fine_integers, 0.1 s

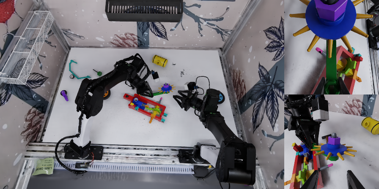R 295 -190 139, 58 75 -31, 73 -65 -21, 45. L 315 -50 94, -31 -69 -65, -86 -10 51, 20. Camera -100 -22 908, 45 3 -89, 4 -100 -1
29455,-19044,13935,-20064,-7178,-13068,4506,31469,-4983,9440,18541,-13424,2190,1971

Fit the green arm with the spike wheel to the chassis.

29484,-19059,13963,-20065,-7181,-13068,4608,31031,-6069,11060,17755,-13306,2338,0
